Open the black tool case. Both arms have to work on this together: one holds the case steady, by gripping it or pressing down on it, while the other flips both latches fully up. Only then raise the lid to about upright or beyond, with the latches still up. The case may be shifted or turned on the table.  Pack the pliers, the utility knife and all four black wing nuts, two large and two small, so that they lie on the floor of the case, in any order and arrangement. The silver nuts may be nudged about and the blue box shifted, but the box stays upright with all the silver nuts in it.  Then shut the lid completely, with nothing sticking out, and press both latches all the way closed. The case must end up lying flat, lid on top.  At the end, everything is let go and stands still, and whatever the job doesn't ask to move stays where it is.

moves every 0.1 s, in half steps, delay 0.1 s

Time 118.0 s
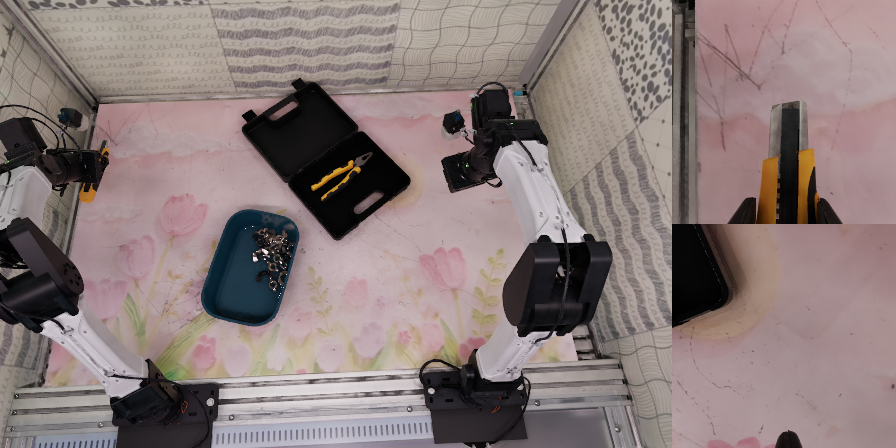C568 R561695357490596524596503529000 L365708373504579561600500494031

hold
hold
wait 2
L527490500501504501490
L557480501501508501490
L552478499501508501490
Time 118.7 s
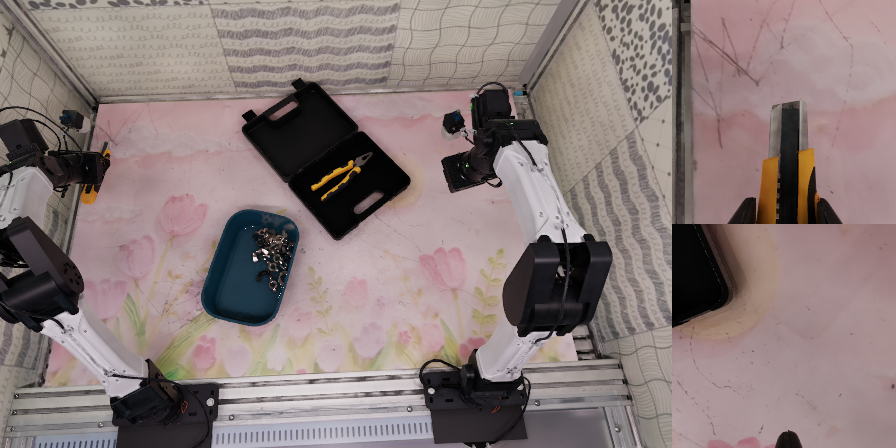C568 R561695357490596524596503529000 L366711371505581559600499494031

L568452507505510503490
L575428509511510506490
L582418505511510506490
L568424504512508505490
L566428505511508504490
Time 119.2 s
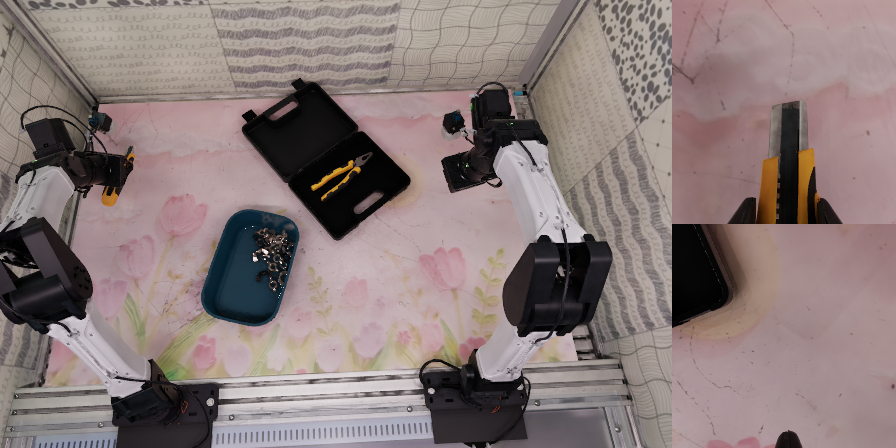C568 R561695357490596524596503529000 L379710372509581558599500485031

L569438500507506502490
L579436499507506502490
L564440497507504502490
L574438496506506500490
L574438493506506500490
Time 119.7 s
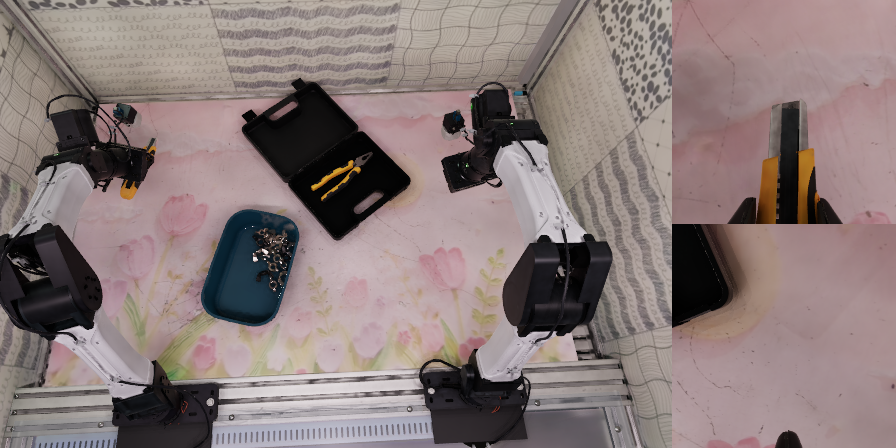C568 R561695357490596524596503529000 L395704373512580559597502477031

L583438491506508500490
L566444490506506500490
L571444493506506500490
L573446492506506500490
L584444490503506500490
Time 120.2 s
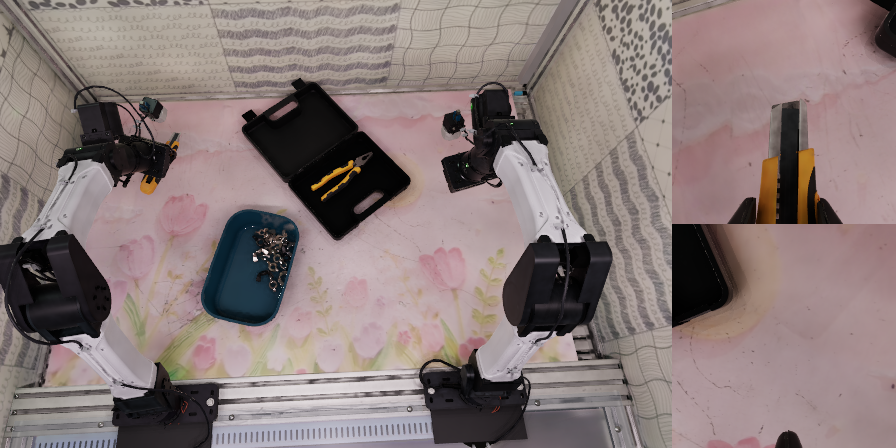C568 R561695357490596524596503529000 L408700373516580558596503471031

L569446490504504499490
L570444492506506500490
L570442494508506501490
L580440496508506501490
L565438498510504499490
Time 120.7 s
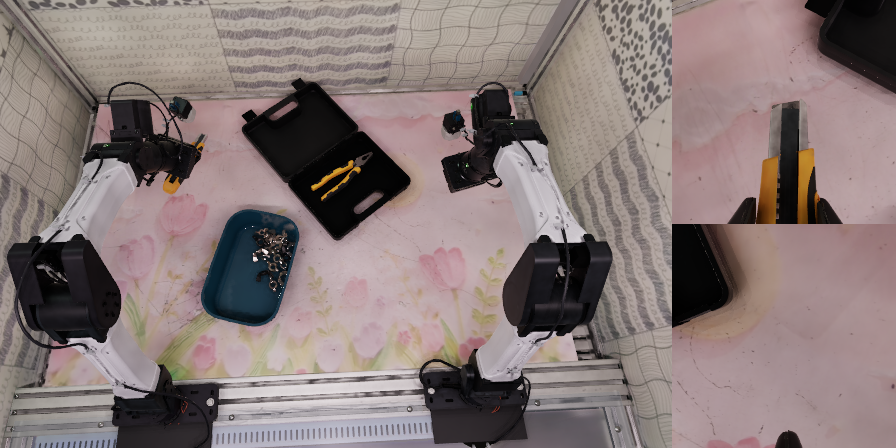C568 R561695357490596524596503529000 L423699372519581555593503463031

L572438500510506499490
L572434503511506498490
L582432505513506499490
L565438504511504498490
L571448502510506499490
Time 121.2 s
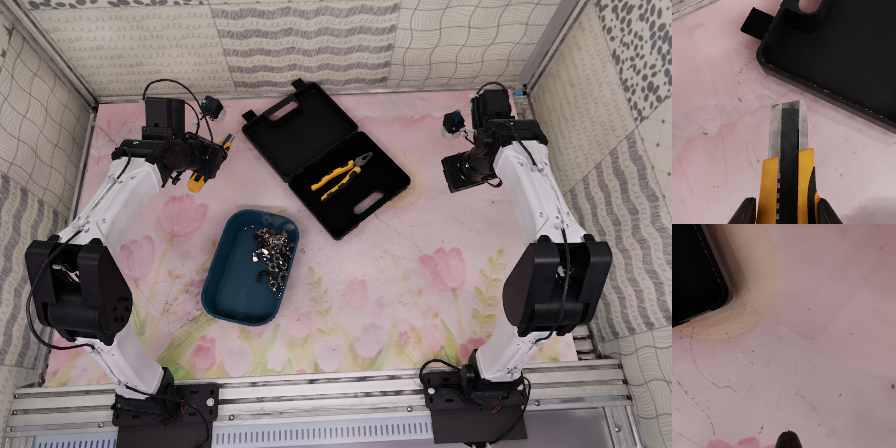C568 R561695357490596524596503529000 L439696372523581554590504456031

L572456503509504498490
L582460505508506501490
L566464505507504499490
L572476506504506499490
L572490506503504500490
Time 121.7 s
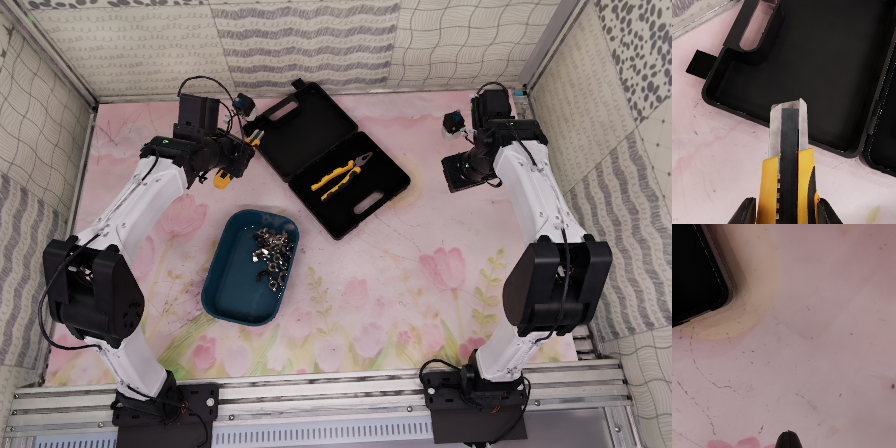C568 R561695357490596524596503529000 L454693371528579555586505449031

L582496505503506500490
L565494504
L572490506504506499490
L574488512506506498490
L584490514507506496490
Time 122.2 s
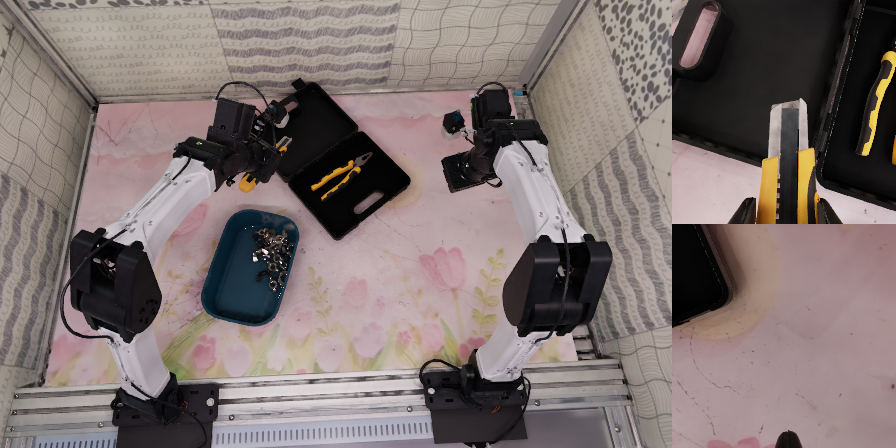C568 R561695357490596524596503529000 L466697370529580552583506444031

L567492510506504498490
L573494507506506498490
L576492513507506496490
L587494517507506496490
L572492511507504496490
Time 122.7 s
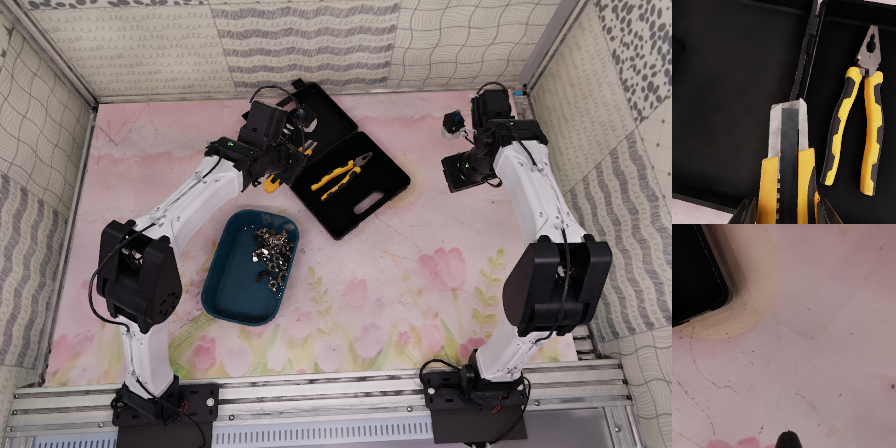C568 R561695357490596524596503529000 L479701371532581550579507439031

L575494509507506496490
L576494508507506496490
L588494515507506496490
L573492510507504496490
L575498506506506498490
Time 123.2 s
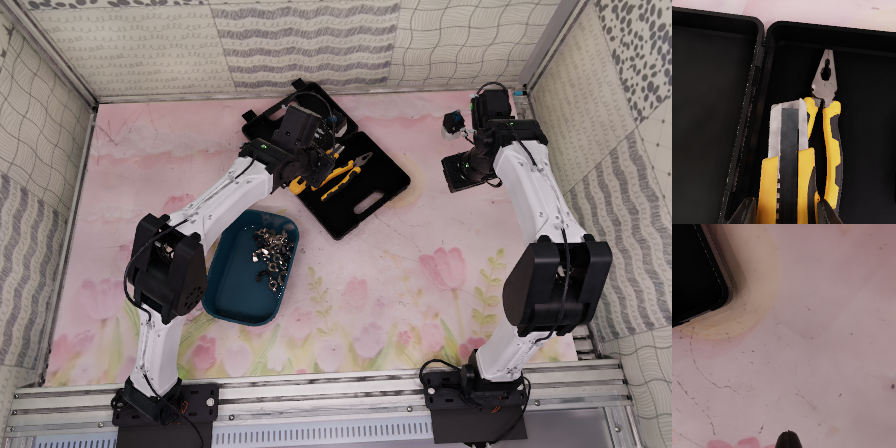C568 R561695357490596524596503529000 L496705371536580548573507433031

L574502502504506499490
L586500510506506498490
L569500503503506497490
L567510497501506499490
L564518497500506500490
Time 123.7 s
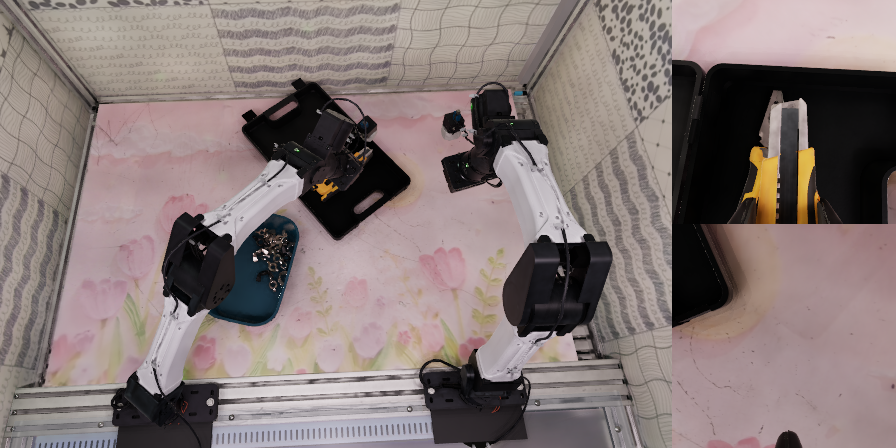C568 R561695357490596524596503529000 L510709371540579547569509428031

L559514501
L541530498
L522546494
L511546501
L508550506
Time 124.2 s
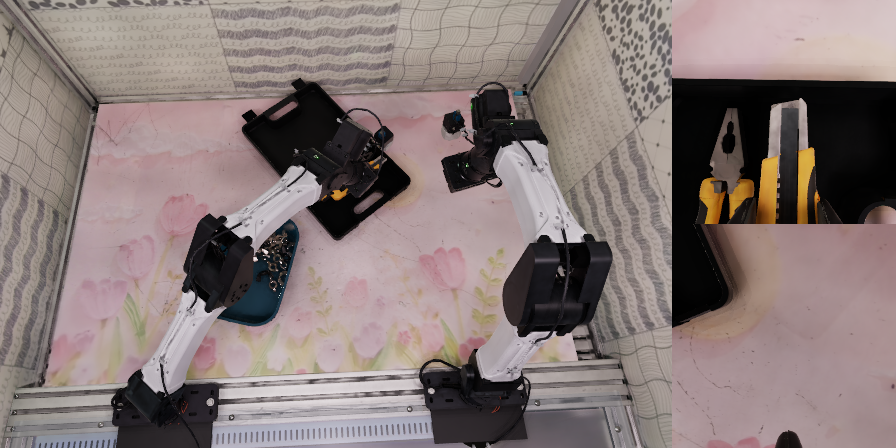C568 R561695357490596524596503529000 L517717371540580545566509426031

L508544509
L508534509504498496490
L508514509504498496490
L508498509506498495490
L509492508504498496514
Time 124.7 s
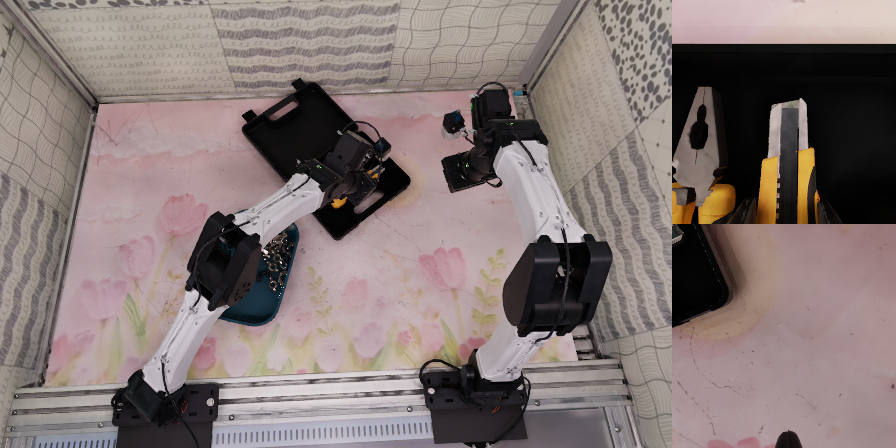C568 R561695357490596524596503529000 L517725371540580545566508426031

L508492506504498496510
L507490505503498497508
L506494500
L506496500
L506496500
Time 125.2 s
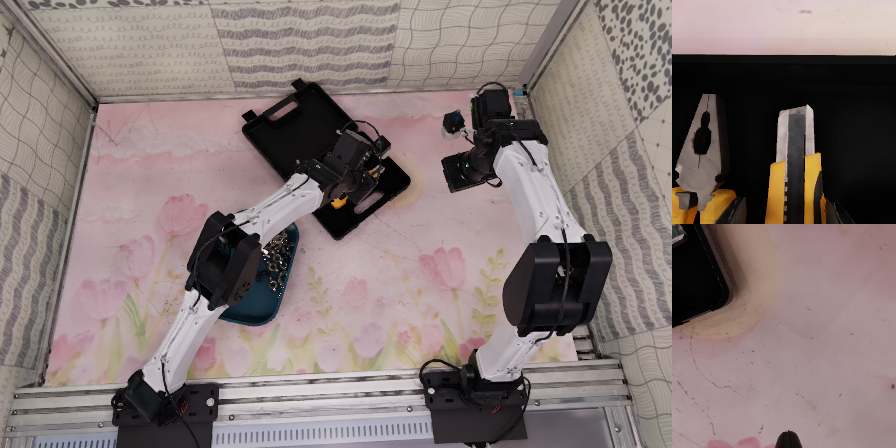C568 R561695357490596524596503529000 L517725372540579546567509426041

L504480499
L506464498
L509436492
L511416485
L510404478
